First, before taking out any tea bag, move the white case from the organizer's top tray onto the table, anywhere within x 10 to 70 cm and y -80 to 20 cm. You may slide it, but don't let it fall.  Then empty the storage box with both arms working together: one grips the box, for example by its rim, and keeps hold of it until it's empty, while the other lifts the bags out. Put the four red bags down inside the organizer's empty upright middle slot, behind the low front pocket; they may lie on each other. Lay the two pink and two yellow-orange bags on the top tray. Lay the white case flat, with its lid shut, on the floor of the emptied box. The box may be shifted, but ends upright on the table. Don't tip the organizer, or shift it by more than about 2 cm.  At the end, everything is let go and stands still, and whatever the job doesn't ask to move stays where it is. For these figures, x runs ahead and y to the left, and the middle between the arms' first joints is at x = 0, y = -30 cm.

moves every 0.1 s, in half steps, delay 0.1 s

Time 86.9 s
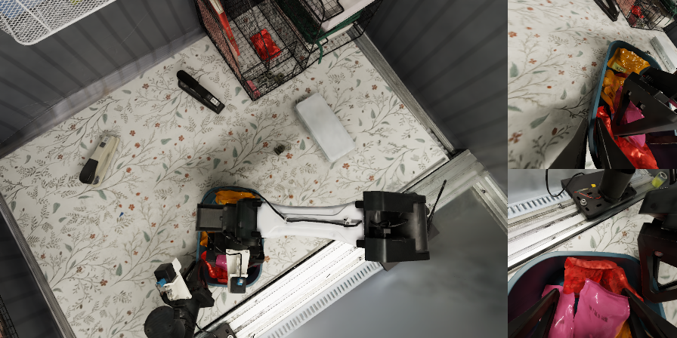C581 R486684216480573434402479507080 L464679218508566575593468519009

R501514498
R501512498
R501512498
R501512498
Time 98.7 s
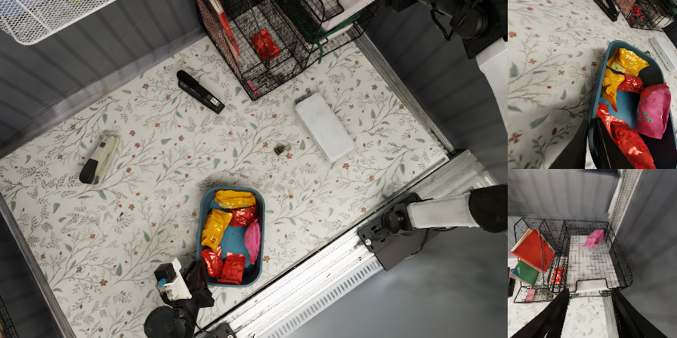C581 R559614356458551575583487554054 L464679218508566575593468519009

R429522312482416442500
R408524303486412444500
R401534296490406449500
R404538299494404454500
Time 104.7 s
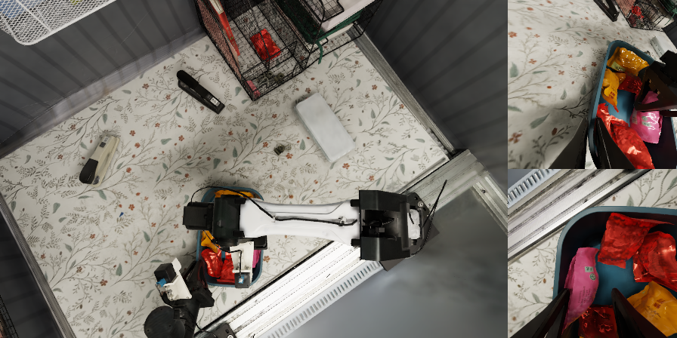C581 R497682229508591460400507495054 L464679218508566575593468519009

R497560467501498498500
R491560473502498497500
R493544484
R496526491
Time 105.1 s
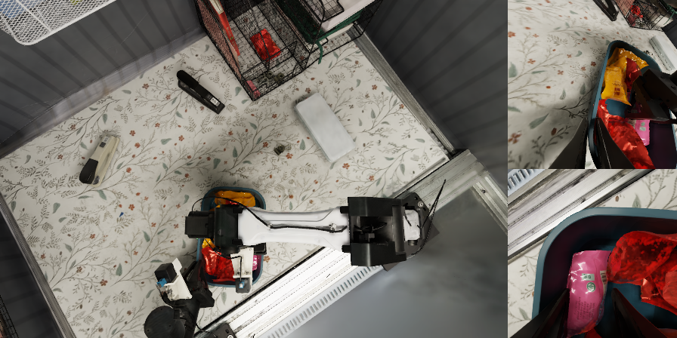C581 R496689225510591460401509494054 L465679218508566575593467518009

R497512493
R497508493
R499508494502500501494
R499508494502500501494
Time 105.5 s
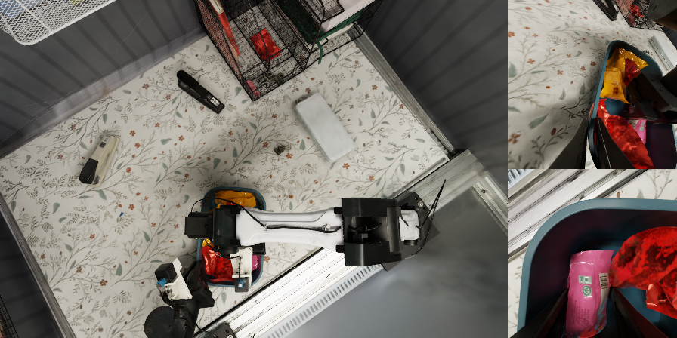C581 R496690225511591460401509494052 L465679218508566575593467518009

R499508494502500501489
R497508498502500501489
R496506500501500503489
R496506500499500502489
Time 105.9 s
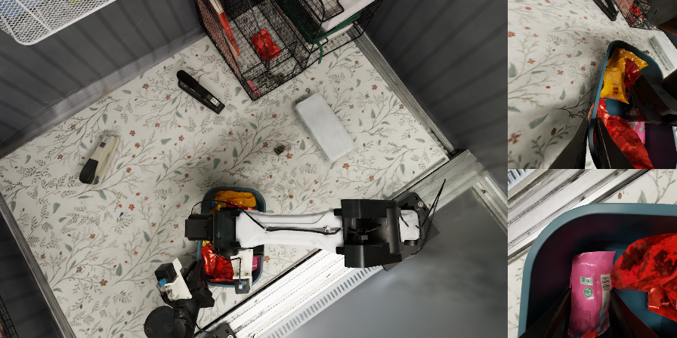C581 R497690224511591461401510494043 L465679218508566575593467518009

R497506501499500502494
R498504499500500500494
R500504500500500500494
R500504500500500500504
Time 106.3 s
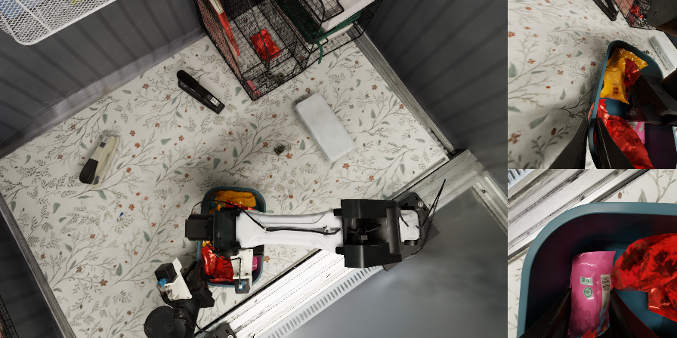C581 R496690224511591461401509494043 L465679218508566575593467518009

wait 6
R506482499499500497500
R512462500499500494500
R517436499500500493500
R520412498499500490500
R518394497498500492500
R517384496
R507390497499500502500 L506500499
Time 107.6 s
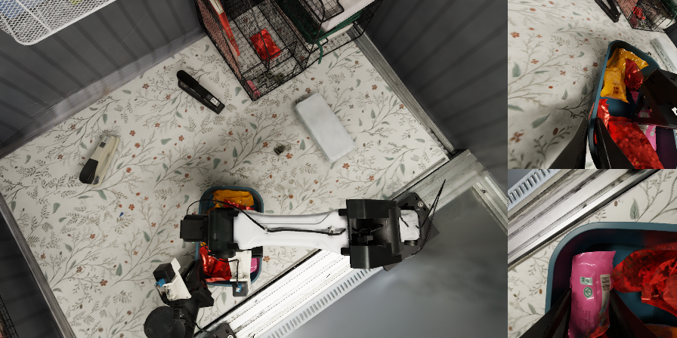C581 R496682224513591461401512494043 L464679218506566575592468520009

R501394498499500506500 L506500499
R508418498 L506500499
R512432500 L506500499
R517446499 L506500499
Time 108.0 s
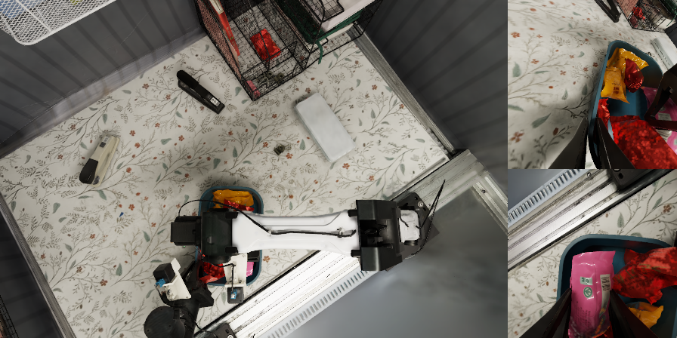C581 R494675224511592462401509494043 L464679218506566575592468520009

R516448501 L506500499
R513450501 L506500499
R512450500 L506500499
R510454499
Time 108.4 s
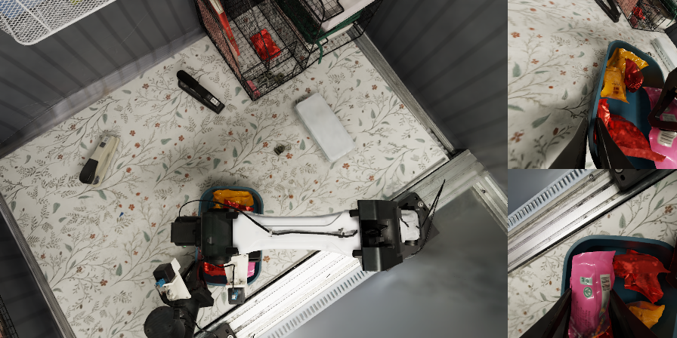C581 R495673224512592462401510494043 L464679218506566575592468520009

R509466501
R507486500
R504502500
R500508500
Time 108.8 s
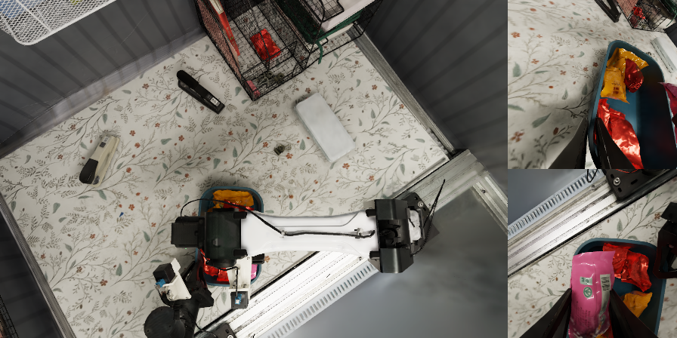C581 R496668224510592461401508494043 L464679218506566575593468520009

R498508499
R497508501
R497508501
R497508501
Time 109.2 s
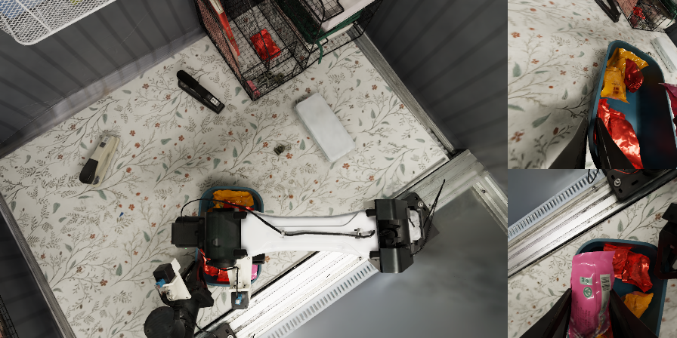C581 R496668224510591461401508494043 L464679218506566575593468520009

R497508501
R497508501
R497508501
R497508501
R497508501
R499506502
R500504500
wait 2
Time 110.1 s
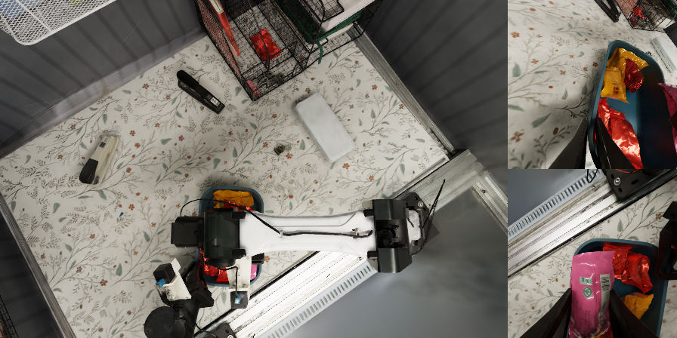C581 R496669224510591461401508494043 L464679218507566575593468520009

R507488523502516504500
R512476548507532507500
R534448589509556515500
R540412624512576526500
R556390648515586533500
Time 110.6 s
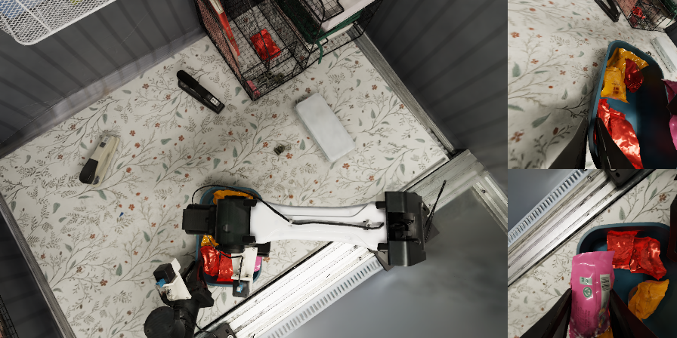C581 R502667233502592461402509516043 L464679218507566575593468520009

R562390657518590532500
R571404655516592527500
R576416654514592523500
R579422653510594518500
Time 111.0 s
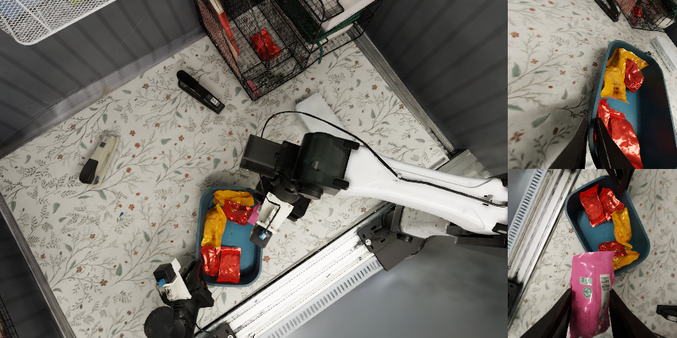C581 R514650258472592473421494561043 L464679218507566575593468520009

R579422653508592517500
R577422656507592516500
R577420656504592517500
R579410660507592523500
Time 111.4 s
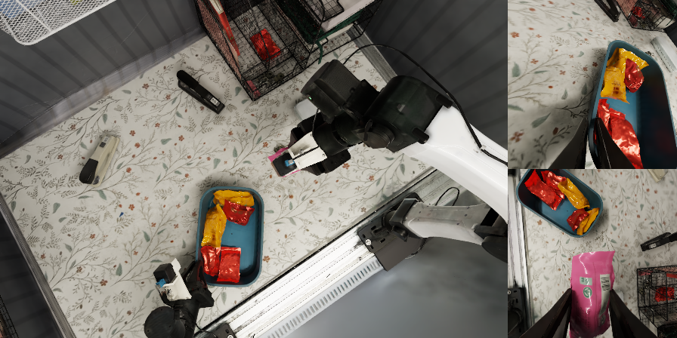C581 R526641284457590493462489592043 L464679218507566575593468520009

R583402661509594527500
R587398663514594535500
R585392669519594540500
R580386682528594550500
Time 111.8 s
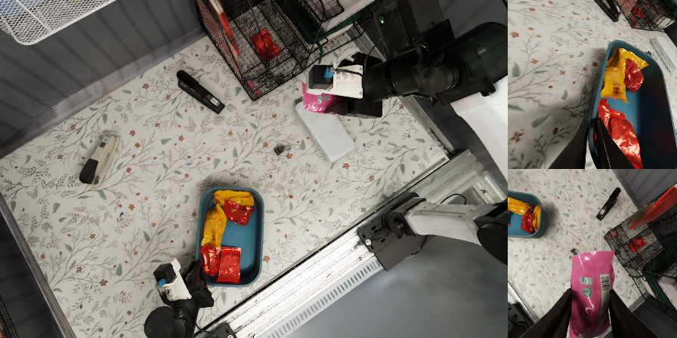C581 R540629310450584521515485598043 L464679218507566575593468520009

R575378698536594556500
R555390707539594562500
R542402712540594565500
R507422696538590571500
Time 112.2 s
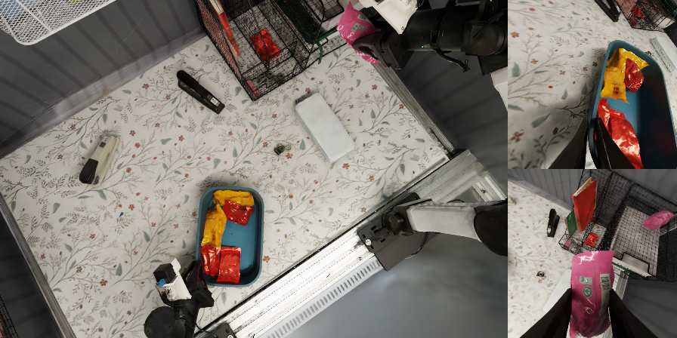C581 R551618339450567554563485576043 L464679218507566575593468520009

R485436679536590574500
R464458659530582573500
R445466648527576574500
R439484639518564561500
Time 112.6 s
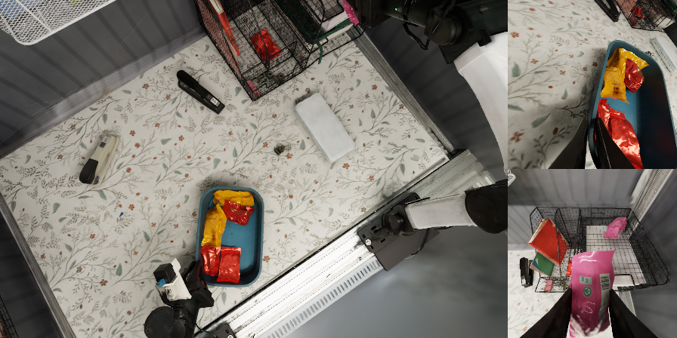C581 R544621362458551575588505546043 L464679218507566575593468520009

R439502632510554549500
R444470635515540536500
R449428638527530529500
R456430623529520521500
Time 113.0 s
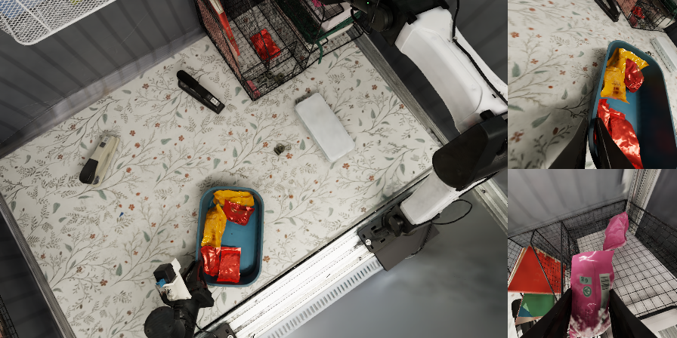C581 R532629383465548581593521529042 L464679218507566575593468520009

R465462605523514512500
R470486585519510507500
R471488576517508506500
R479492548514508504500
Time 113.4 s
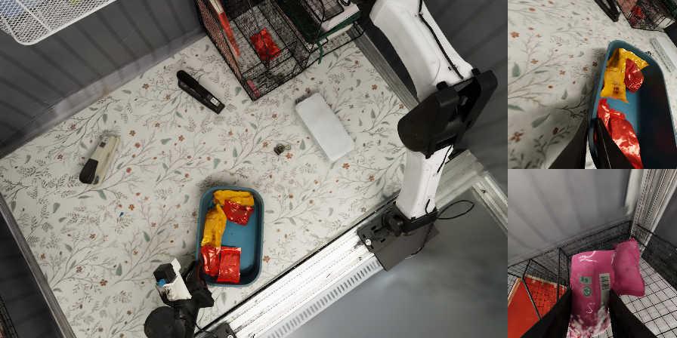C581 R526629399465541584593524527042 L464679218507566575593468520009

R487494528512508503500
R496496510509506501500
R497494508509506501500
R497494508507506500500
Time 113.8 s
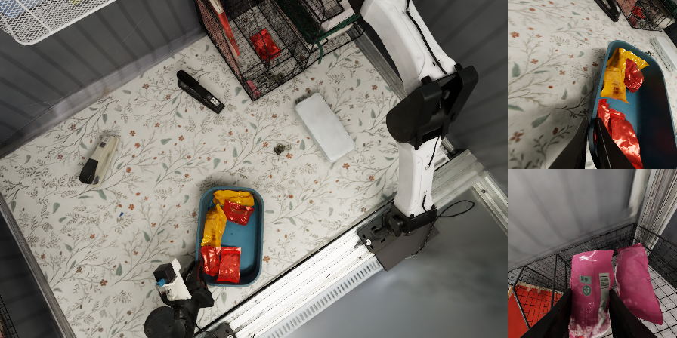C581 R525629401465538585593524527042 L464679218507566575593468520009

R499492506507506500500
R499492506507506500514
R499492506507506500514
R499492506507506500510
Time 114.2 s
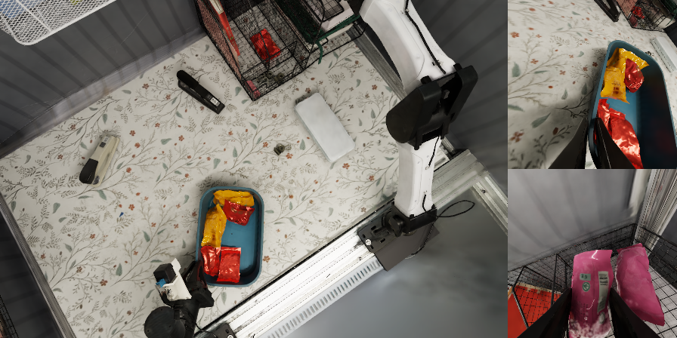C581 R525630401466539586593524527055 L464679218507566575593468520009

R500488507507504500500
R501486506506502501500
R501488506
R506458494508500503500
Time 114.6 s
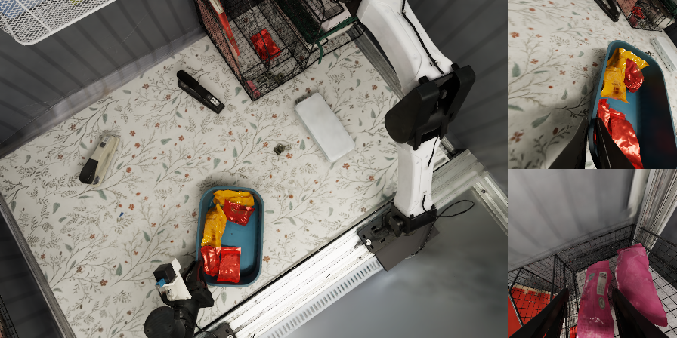C581 R524630402467537587594523526055 L464679218507566575593468520009

R511432486510500504500
R525418459511500505500
R540404436511500505500
R562398393508500503500
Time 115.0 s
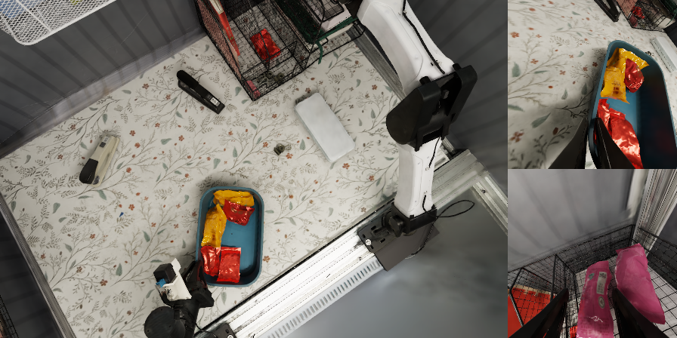C581 R526631398468539586594523525055 L464679218507566575593468520009

R572384366510500504500
R576390349511498505500
R576402349510498506500
R566444338498494511500
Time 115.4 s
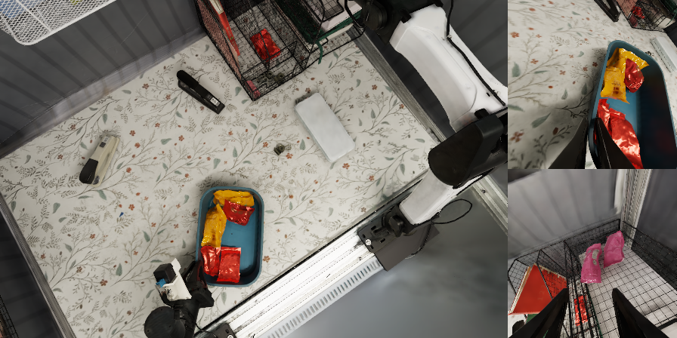C581 R536620376468539586594523524055 L464679218507566575593468520009

R556486327484492514500
R547508319473496521500
R542516319463500529500
R518522320458506533500
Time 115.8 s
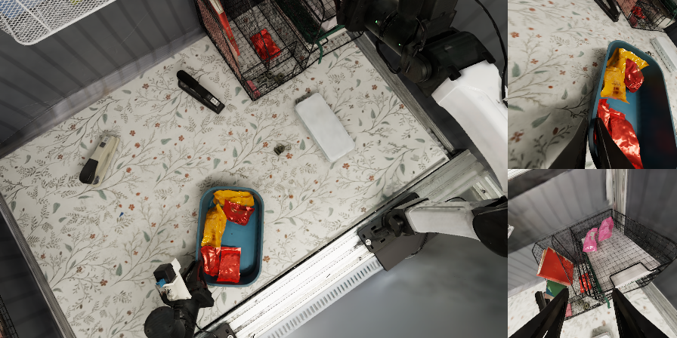C581 R546619350465544583592532522055 L464679218507566575593468520009

R495534320454510535500
R458550323452508531500
R442560329450508528500
R432562342451508521500
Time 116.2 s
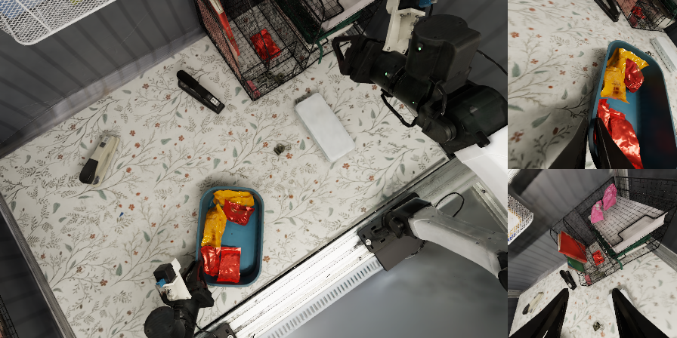C581 R538623322456552573585550516055 L464679218507566575593468520009

R426560350453508515500
R422558357458508511500
R419558365461508506500
R457546414471512501500
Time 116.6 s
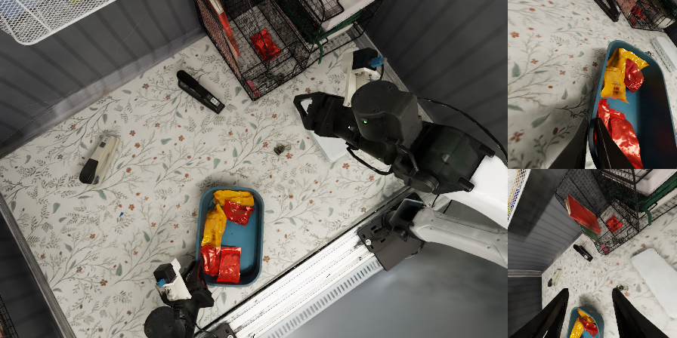C581 R519631297447562558580559509055 L464679218507566575593468520009

R496530465482516498500
R526504500493518500500
R527494505497512501500
R525494501498508499500
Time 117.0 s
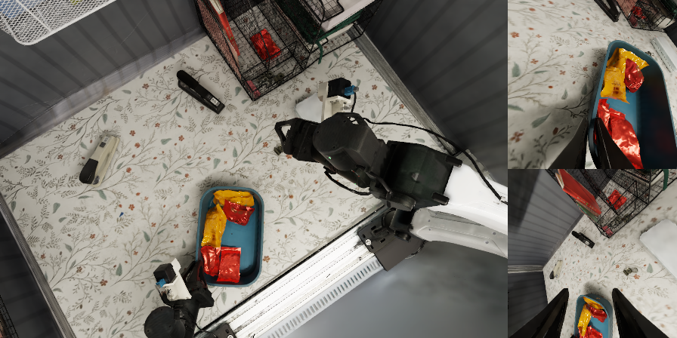C581 R515635292449566555580560502055 L464679218507566575593468520009

R523494500
R522494499
R514494500
R507496500
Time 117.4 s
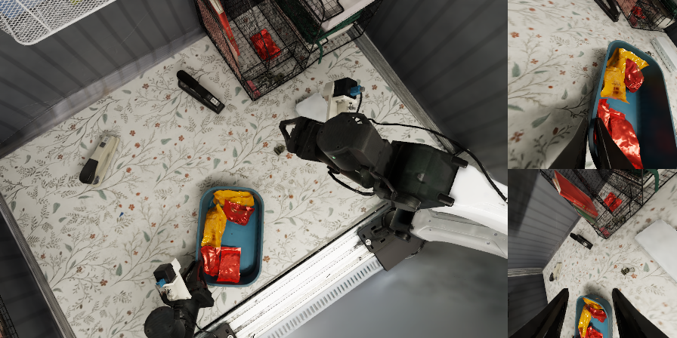C581 R518634292451567556580559499055 L464679218507566575593468520009

hold
hold
R497496501
R497496501
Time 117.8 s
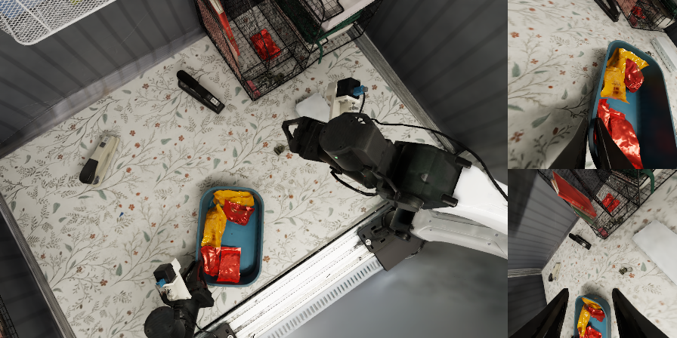C581 R519635292452568556581559499055 L464679218507566575593468520009

R497496501
R497496501
R497496501
R497496501
R497496501
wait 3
R457520456494494499500
R416538412487490499500
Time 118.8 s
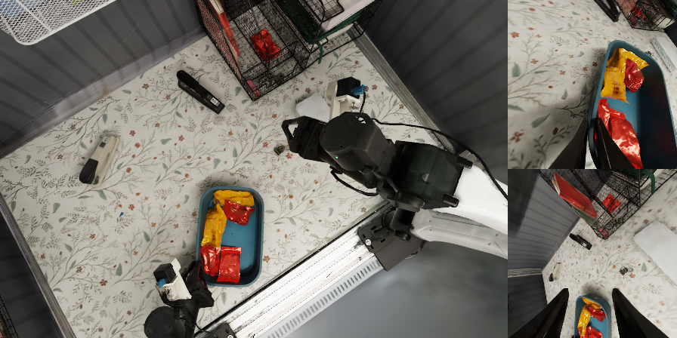C581 R518634292452567556581559499055 L464679218507566575593468520009

R385558374482488498500
R383570366480492497500
R395572373484500499500
R399568375487504501500
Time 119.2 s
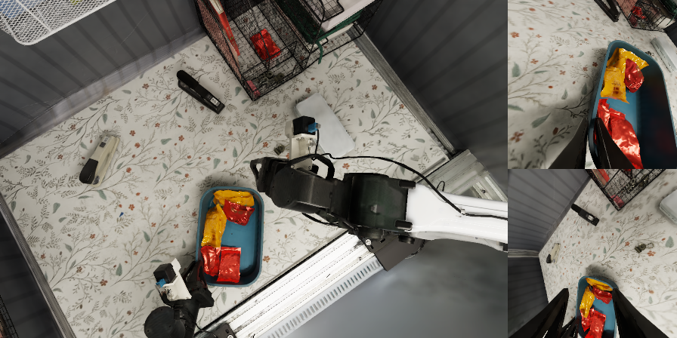C581 R499645268448574543583555505055 L464679218507566575593468520009

R406568371491506504500
R412572365492506505500
R434578364495504504500
R453584367497500501500
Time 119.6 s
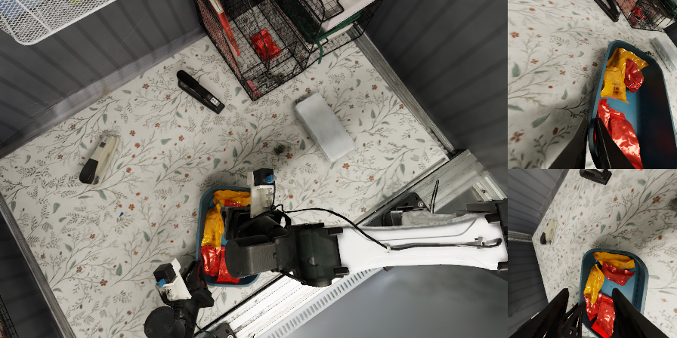C581 R484657244448577537584554506055 L464679218507566575593468520009

R474572394500500500500
R483558421501500498500
R493532462
R497514486503506502500
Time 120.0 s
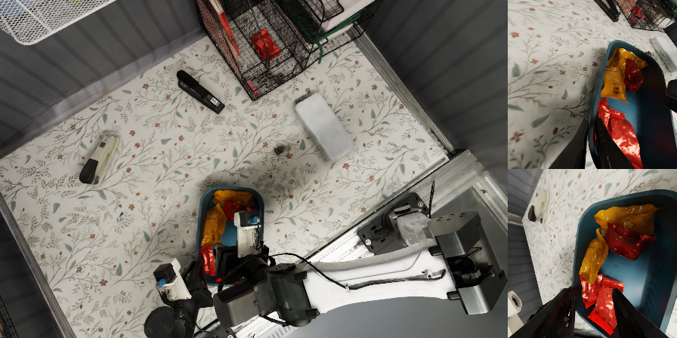C581 R480667229448578534585553509055 L464679218507566575593468520009

R503508499503506502500
R503508499
R504510498
R506512499
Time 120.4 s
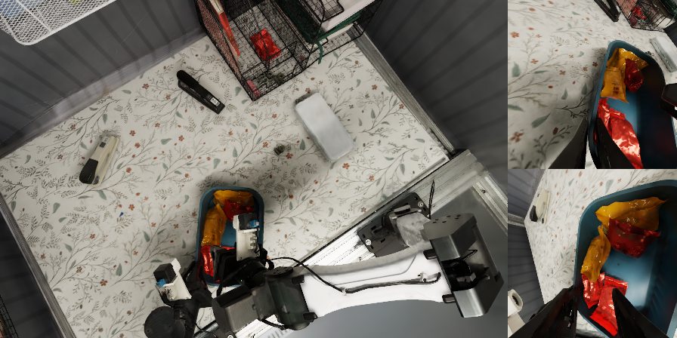C581 R480666229447577535584554508055 L464679218507566575593468520009

R506512499
R504512500
R504512500
R504510500
